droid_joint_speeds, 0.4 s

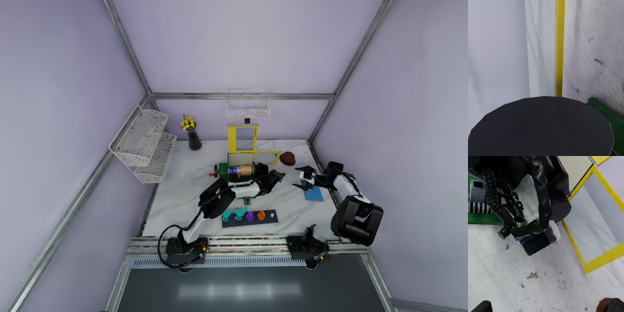R joints -26 82 54 -51 -65 -108, 294 -271 178, 46 79 -42, 85 -26 45, 79. L joints -59 126 89 -6 -52 54, 388 -90 115, 90 1 -43, -43 -1 -90, 72. Camera -126 80 892, 62 -2 -78, -2 -100 1

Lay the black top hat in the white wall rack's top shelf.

[0.00, 0.00, 0.00, 0.00, 0.00, 0.00, 0.15, 0.00, -0.01, -0.01, 0.00, 0.00, 0.00, 0.33]
